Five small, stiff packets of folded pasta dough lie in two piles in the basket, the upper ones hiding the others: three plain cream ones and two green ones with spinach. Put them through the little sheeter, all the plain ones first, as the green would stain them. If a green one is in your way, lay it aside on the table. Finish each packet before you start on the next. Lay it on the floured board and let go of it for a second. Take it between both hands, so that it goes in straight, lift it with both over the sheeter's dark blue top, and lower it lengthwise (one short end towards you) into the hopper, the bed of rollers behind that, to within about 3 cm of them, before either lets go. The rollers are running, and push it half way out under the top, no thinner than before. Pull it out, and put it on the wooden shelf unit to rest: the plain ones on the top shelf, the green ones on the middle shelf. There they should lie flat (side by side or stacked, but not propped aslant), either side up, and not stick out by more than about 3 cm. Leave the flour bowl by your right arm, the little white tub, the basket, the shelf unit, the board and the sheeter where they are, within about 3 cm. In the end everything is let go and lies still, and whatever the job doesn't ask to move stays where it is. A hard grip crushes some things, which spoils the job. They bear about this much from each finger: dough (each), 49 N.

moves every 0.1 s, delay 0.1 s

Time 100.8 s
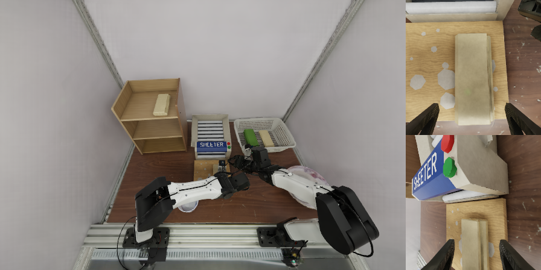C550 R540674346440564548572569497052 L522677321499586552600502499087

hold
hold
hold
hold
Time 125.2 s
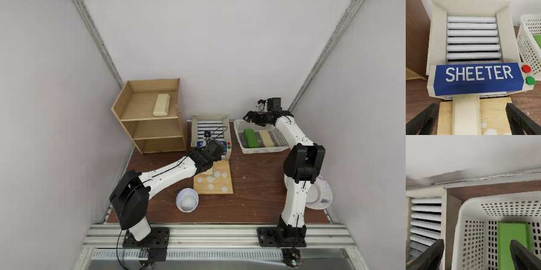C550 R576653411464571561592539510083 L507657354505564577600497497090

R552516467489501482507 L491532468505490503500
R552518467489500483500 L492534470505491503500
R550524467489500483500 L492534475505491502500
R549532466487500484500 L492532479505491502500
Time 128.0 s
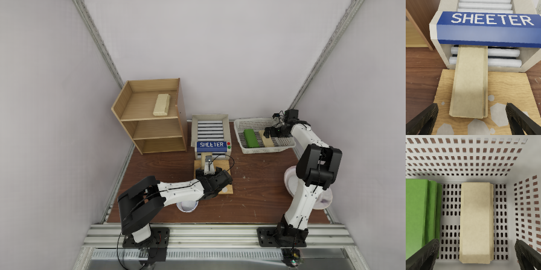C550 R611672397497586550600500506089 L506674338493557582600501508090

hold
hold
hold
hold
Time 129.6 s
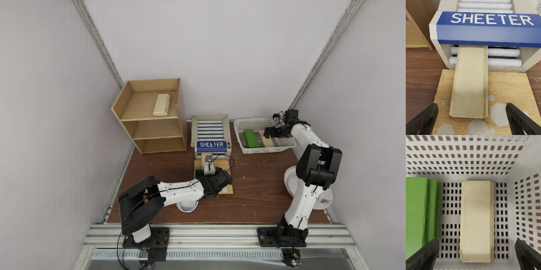C550 R611672397496586550600500506089 L506674338493557582600502508090

hold
hold
hold
hold
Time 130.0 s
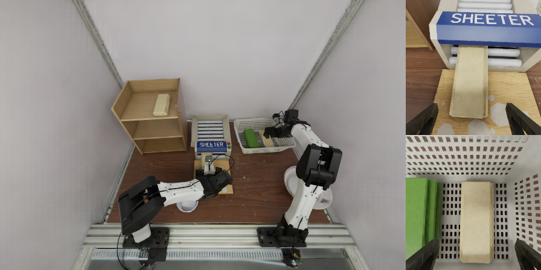C550 R611672397497586551600500506089 L506674338493557582600502508090

hold
hold
hold
hold
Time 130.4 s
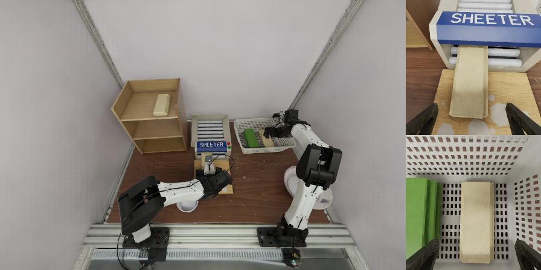C550 R611672397497586551600500506089 L506674338493557582600502508090

hold
L500502503502499500500
L499504505504499500500
L498508510507498501500
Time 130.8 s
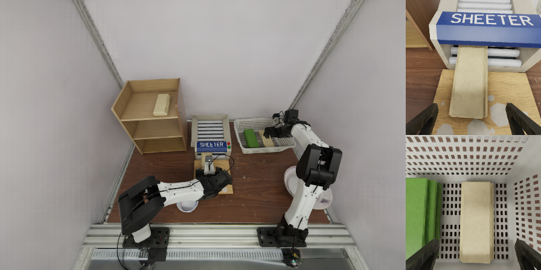C550 R611672397497586551600500506089 L506674339494557582600500507090

L497512514510498502500
L497516519514497503500
L495517523517496502500
L495516526516496501500
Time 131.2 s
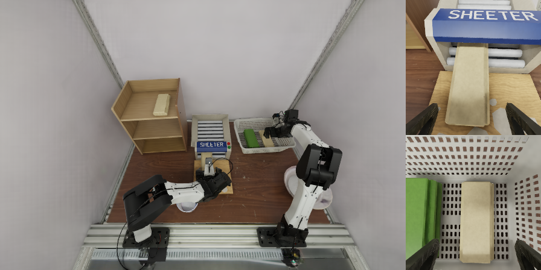C550 R611672397496586551600500506089 L505681341492549587600503508090

L497514526513496499500
L500509524510497498500
L500507520507498498500
L500503513505498499500
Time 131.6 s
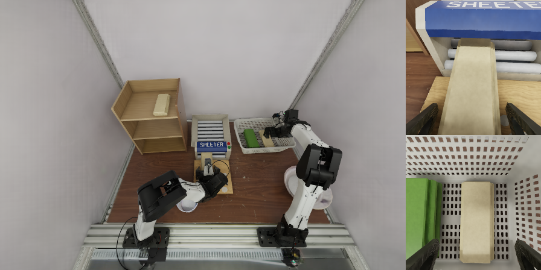C550 R611672397496586551600500506089 L504687347490542590600502510090

L500501508504498499500
L500500505503498500494
L499501504502498500494
L498502503501498501489
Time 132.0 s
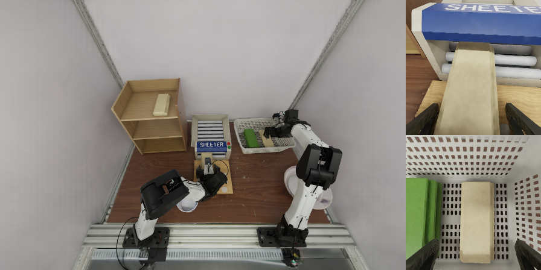C550 R611672397496586551600501506089 L505686349491540591600500510085

L498502503501499501489
L498502503501499501489
L500500503501499500489
L501500502500500499489
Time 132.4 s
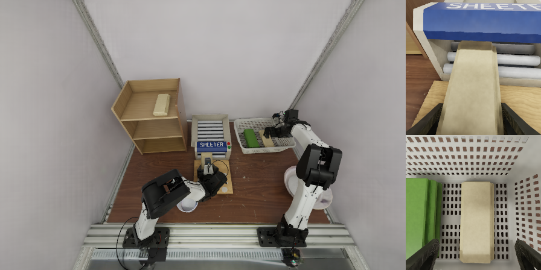C550 R611672397496586551600501506089 L504687349490539591599502510072

L500500501500499499489
L500500501500499499494
L500500501500499499494
L502498497500499499494
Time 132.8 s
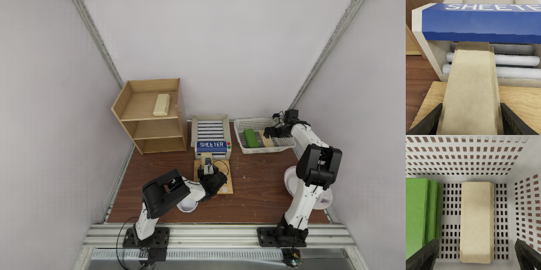C550 R611672397496586551600501506089 L504687349489539591599502511071

L504497492500500499504
L508494484
L510492478
L512488471
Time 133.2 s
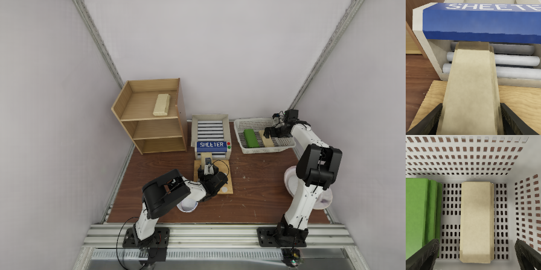C550 R611672397496586551600501506089 L505687347488539591599502512071

L514486469
L514484472
L514482477
L513480481
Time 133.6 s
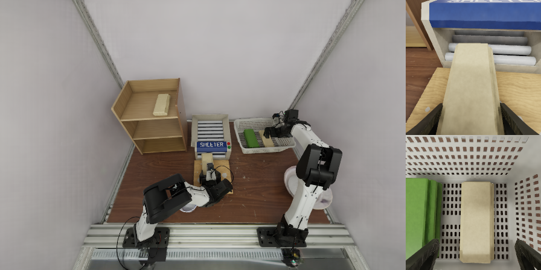C550 R611672397496586551600501506089 L507687340486540591599504513071

L513478484501501497500
L512477486502501497500
L511476490503501497500
L509474492504500496500
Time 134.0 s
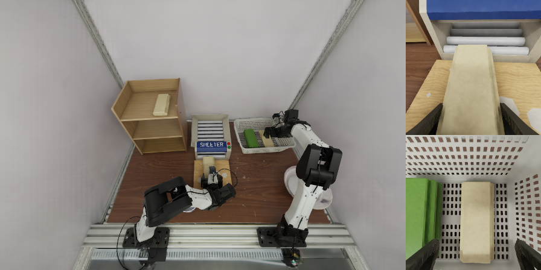C550 R611672397496586551600501506089 L509688335487543590599506511071

L509472493505500496500
L510470492506500496500
L510469493506500495500
L509469496507499495500
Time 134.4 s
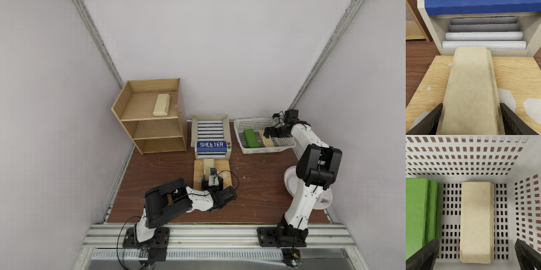C550 R611672397496586551600501506089 L510689333487544589599507511071

L507468499507499494500
L507468501507498494500
L507468502508498494500
L507468502508499494500
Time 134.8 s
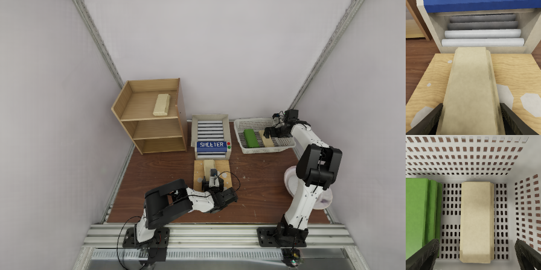C550 R611672397496586551600501506089 L510689332487545588599508510071

L507468503508499494500
L506469503508499494500
L504473504507498495500
L501482504506498498500
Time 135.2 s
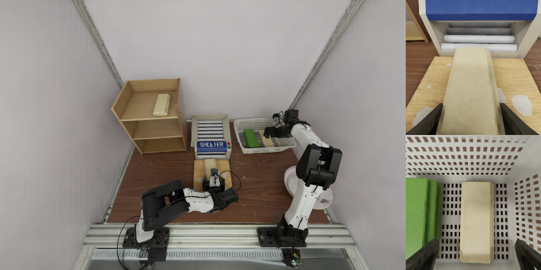C550 R611672397496586551600501506089 L512683332490543590599502510071

L499491503504498500500
L498498501
hold
hold
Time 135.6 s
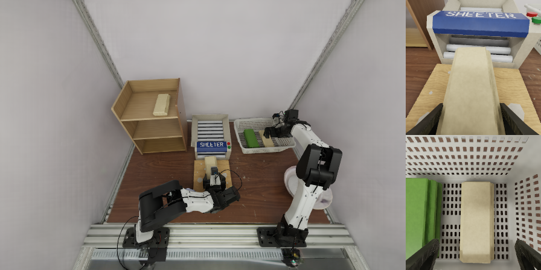C550 R611672397496586551600501506089 L512681332489539591599501512071

hold
L500502500
L500502500
L500502500
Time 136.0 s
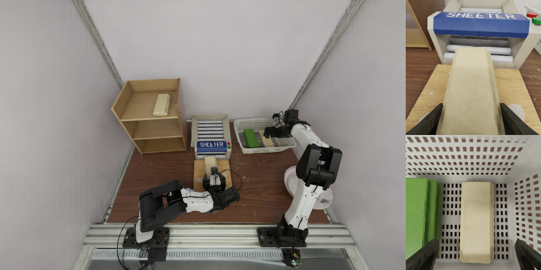C550 R611672397496586551600501506089 L512680333489539591599501512071

L500502500
hold
hold
L499496499
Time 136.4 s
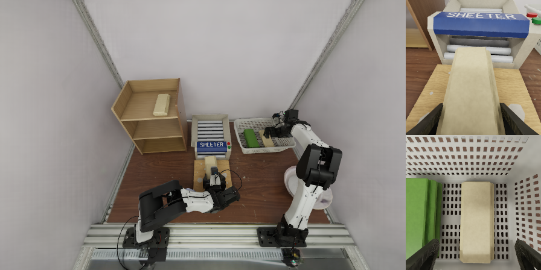C550 R611672397496586551600501506089 L512680333489539591599501512071

L499489499
L497478498498500500500
L497467498
L496455497498501498500
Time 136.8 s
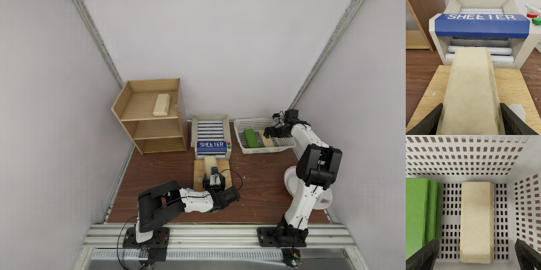C550 R611672397496586551600501506089 L511677332488540591599503512071

L494451496497501498500
L487447495495501500500
L482446495493501501500
L474449496492502501500
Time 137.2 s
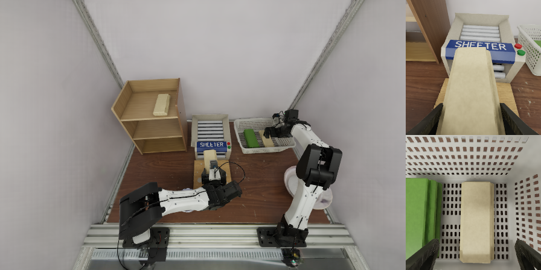C550 R611672397496586551600501506089 L510660332489539592599500512071

L467455497492502502500
L461466499491502503500
L462474500491503504500
L465481500491504503500
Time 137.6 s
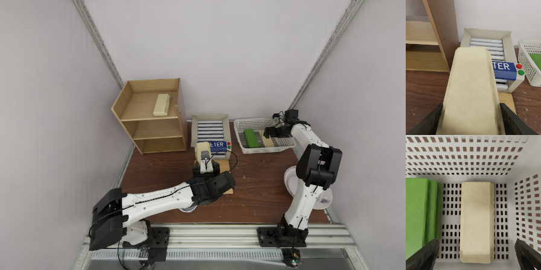C550 R611672397496586551600501506089 L498642332488541590599499513071

L467485500492505502500
L467489500492505501500
L467492500492505502500
L468495500492506502500
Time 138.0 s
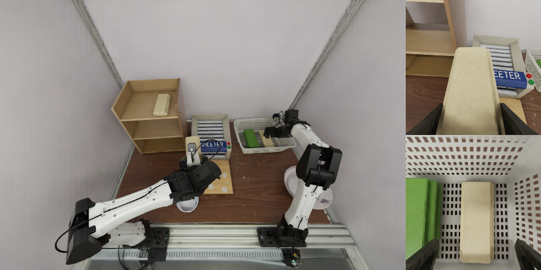C550 R611672397496586551600501506089 L485632334488543590599499514071

L470495501492506502500
L472495501492507501500
L473493502492507500500
L475492502493508499500
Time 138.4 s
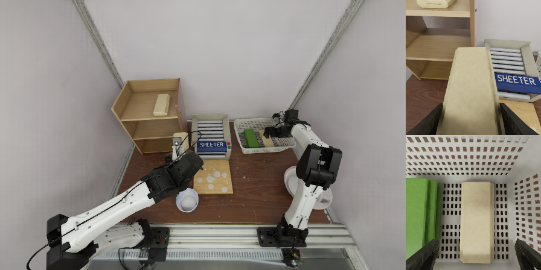C550 R611672397496586551600501506089 L471626335485545588599502516071

L477490503493508498500
L479487503494509497500
L481483504495510496500
L483478505496511494500
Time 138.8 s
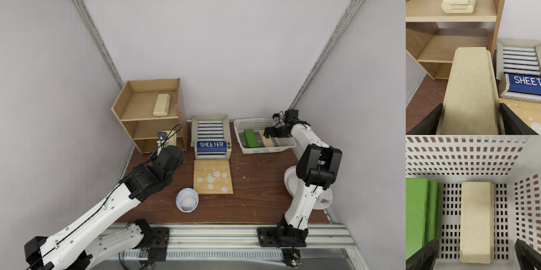C550 R611672397496586551600501506090 L457623336481550585598507518071

L484474507498511493500
L485473508499511493500
L487474508500512493500
L488473509500513493500
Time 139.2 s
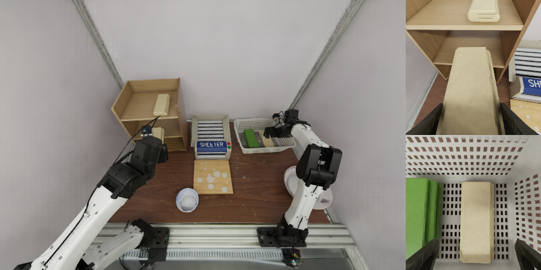C550 R611672397496586551600501506090 L444617336479553582598508520071

L489471510501514492500
L490468511502515492500
L492468514503515492500
L494471518503516492500
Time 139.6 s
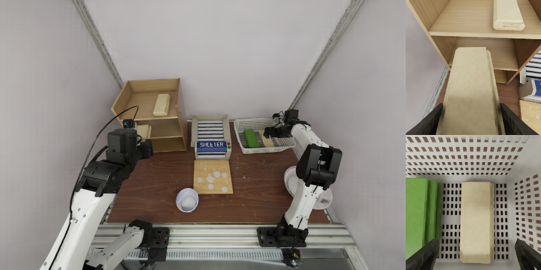C550 R611672397496586551600501506090 L431610336478556580597507522071

L498475520504517492500
L504478520505517493500
L509479522506517493500
L511479524508517493500
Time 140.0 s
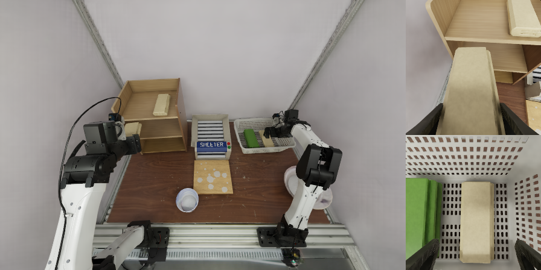C550 R611672397496586551600501506090 L422608337479561577598507521071

L510478525509515493500
L510478524510514493500
L513478522510514494500
L514477522511513494500
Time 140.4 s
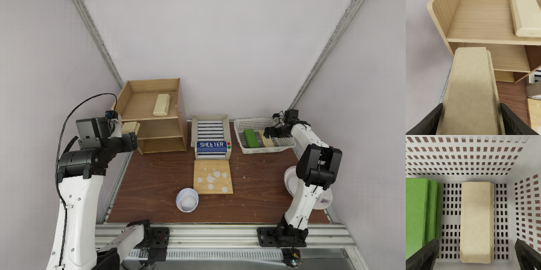C550 R611672397496586551600501506090 L419607339481562576598507519071

L514478523511513494500
L512478524511512494500
L510479525511512494500
L512479523512512494500
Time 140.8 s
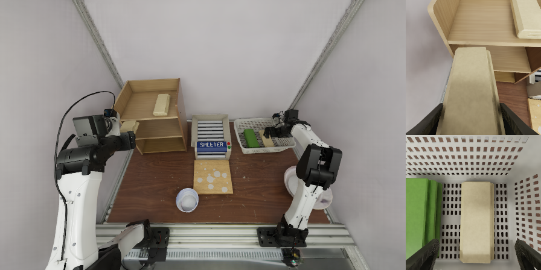C550 R611672397496586551600501506090 L417607340482563575598507518071

L515479521512512494500
L517477520513512494500
L518477520513512494500
L517477520513512494500
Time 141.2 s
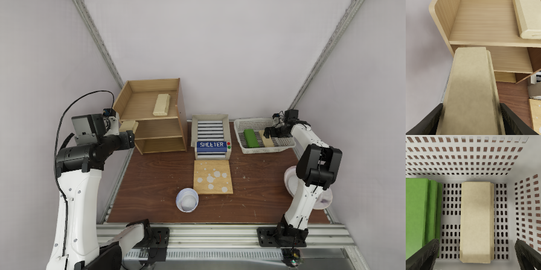C550 R611672397496586551600501506090 L417607341482563575598507518071

L517477520512512494500
L516478520512511495500
L515479518512510495500
L514482515511509496500
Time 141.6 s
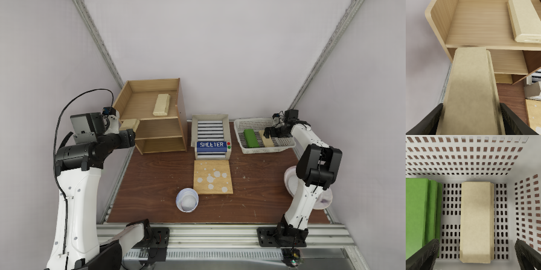C550 R611672397496586551600501506090 L418605343486561578599504514071

L512486511508507497500
L509490508506505497500
L507494504503504498500
L505497502502502499500
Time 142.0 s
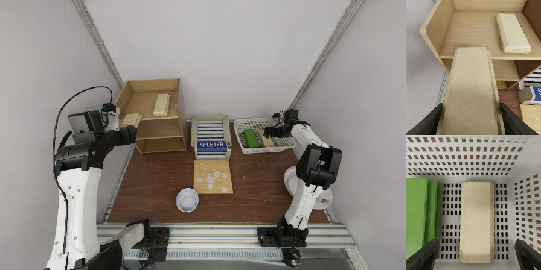C550 R611672397496586551600501506090 L420602345491556582600501510071

L502499501
hold
hold
hold
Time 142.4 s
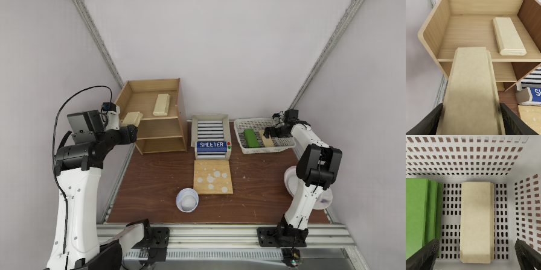C550 R611672397496586551600501506090 L421602346493555583600500508071

hold
hold
hold
hold
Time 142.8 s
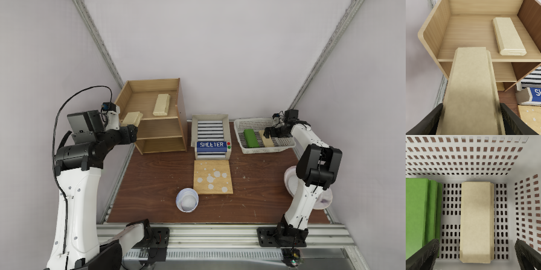C550 R611672397496586551600501506090 L421602346493555583600500508071

hold
hold
hold
L499502505
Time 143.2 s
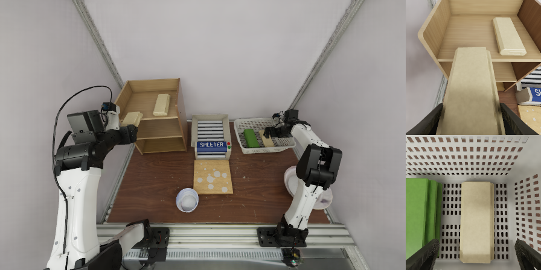C550 R611672397496586551600501506090 L421602346493555583600500508071

L498503512501500500500
L497504524
L496504534503500500500
L496505542504500500500
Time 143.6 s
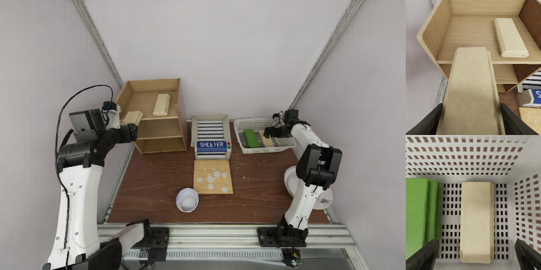C550 R611672397496586551600501506090 L420603349493555583600500508071

L495502546506499501500
L495498547508499501500
L495495548509499501500
L494492548510499501500
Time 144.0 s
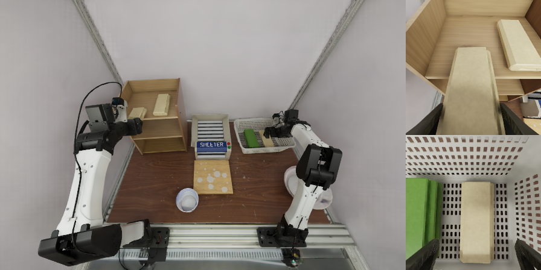C550 R611672397496586551600501506090 L419609365494554584600500508071

L494489549511499502500
L495489546510499502500
L495489542510499502500
L496488534509499501500
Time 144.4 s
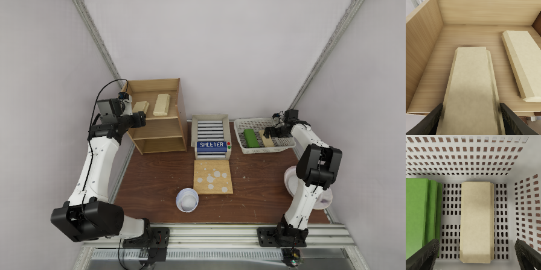C550 R611672397496586551600501506090 L418610379493550587600500508071

L496490526507499501500
L497491521506500501500
L498493518505500501500
L499494516505500501500
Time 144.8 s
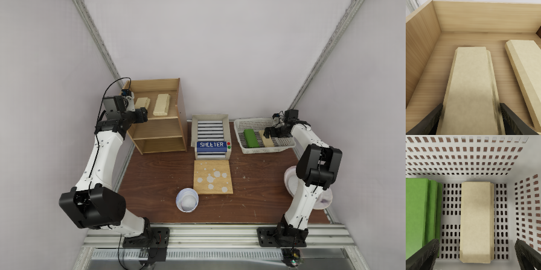C550 R611672397496586551600501506090 L417611386493547588600500508071

L499494513504500501500
L499496511504500501500
L499497511503499501500
L499499511
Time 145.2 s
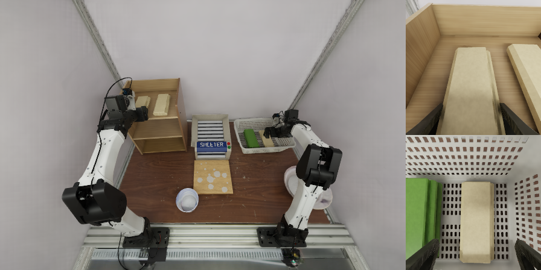C550 R611672397496586551600501506090 L417611388493545589600500508071

L499501511
L499501508
L500501506
L500501504
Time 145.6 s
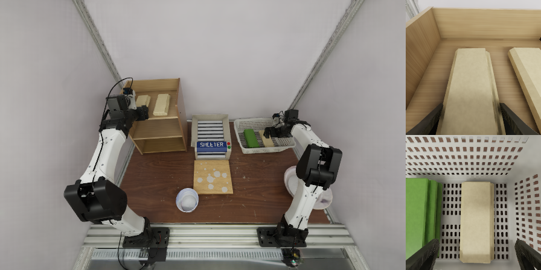C550 R611672397496586551600501506090 L417612390492543590600500509071

L500501503
L500501503
L500501503
L500501503
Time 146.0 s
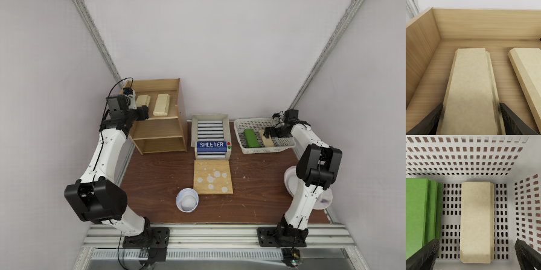C550 R611672397496586551600501506090 L417612391492543590600500509071

L501501502
hold
hold
hold
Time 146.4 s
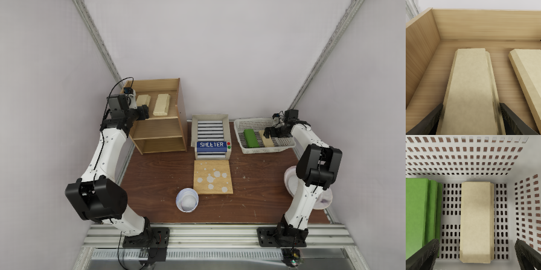C550 R611672397496586551600501506090 L417612391492543590600501509071

hold
hold
hold
hold
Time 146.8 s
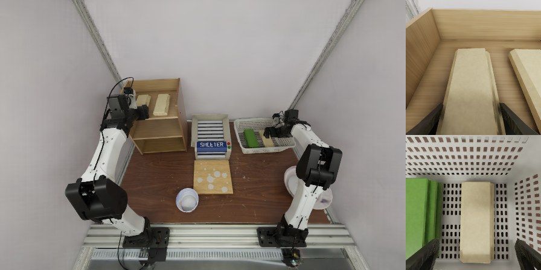C550 R611672397496586551600501506090 L417612391491543590600501509071

hold
hold
hold
hold
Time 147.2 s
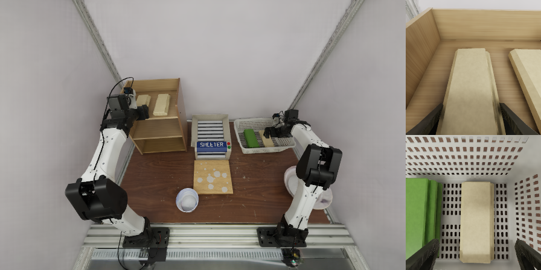C550 R611672397496586551600501506090 L417612391491543590600501509071

hold
hold
hold
hold
